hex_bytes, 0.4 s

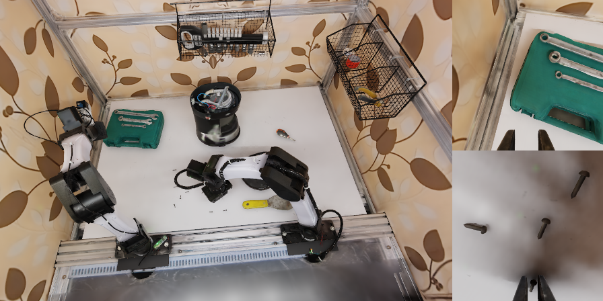R -51 943 355, 0 100 0, 80 0 60, 9. L -523 782 573, -19 71 67, 97 1 26, 19. Camera 956, -2 86 52, 100 2 0

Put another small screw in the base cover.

7FE8176BC7FD80C803FFF800800800800800800CC8
